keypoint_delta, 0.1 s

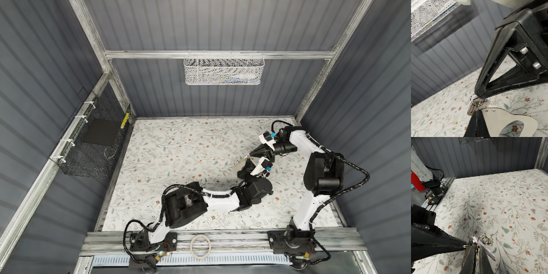R 221 700 436, -97 25 -9, -5 14 99, 5. L 199 713 404, 5 9 99, 85 51 -9, 2. Camera 900, 0 79 61, 100 0 0

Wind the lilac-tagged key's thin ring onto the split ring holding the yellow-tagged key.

R500502499501499496500501504 L501505500497499500505503500
